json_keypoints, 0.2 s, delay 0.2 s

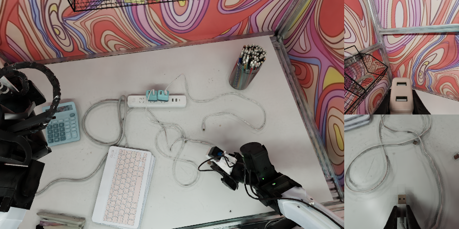R 226 -165 32, 38 53 -76, 77 -64 -6, 13. L 436 301 405, 92 40 -5, 39 -91 -12, 26. Camera 149 -10 792, 35 -5 -94, -15 -99 0
{"right": {"points": [181.2, -228.3, 123.5, 213.7, -154.1, 33.4, 239.1, -175.1, 31.3]}, "left": {"points": [326.0, 253.1, 410.7, 444.9, 280.0, 402.2, 426.9, 322.1, 407.7]}}

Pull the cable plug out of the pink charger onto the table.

{"right": {"points": [186.3, -226.2, 96.4, 227.7, -156.0, 7.7, 243.3, -168.5, 7.4]}, "left": {"points": [347.5, 289.8, 440.2, 425.6, 373.3, 402.5, 409.9, 385.7, 402.8]}}
